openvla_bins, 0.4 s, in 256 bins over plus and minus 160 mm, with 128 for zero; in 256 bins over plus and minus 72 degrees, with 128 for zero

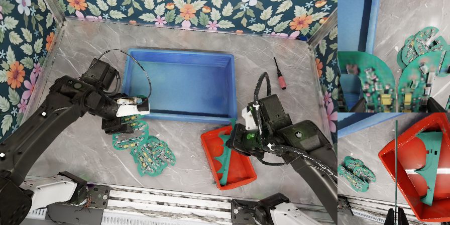R 184 93 679, -38 20 90, 87 42 27, 2. L -124 25 719, 46 34 82, 5 91 -40, 68. Camera 824, 2 -38 -92

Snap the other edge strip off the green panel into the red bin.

135 137 140 123 134 122 0 88 131 135 126 113 118 173
